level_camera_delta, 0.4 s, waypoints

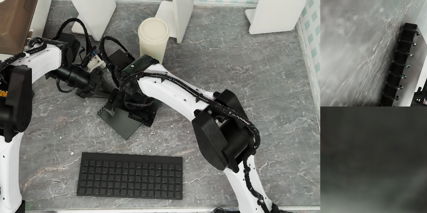R -35 833 302, -18 97 -16, 93 11 -34, 92. L -94 842 380, 80 56 -21, 55 -83 -11, 0. Camera 851, 6 92 38, 100 -7 0

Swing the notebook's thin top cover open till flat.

R497488504502500500501 L507497495502503503500
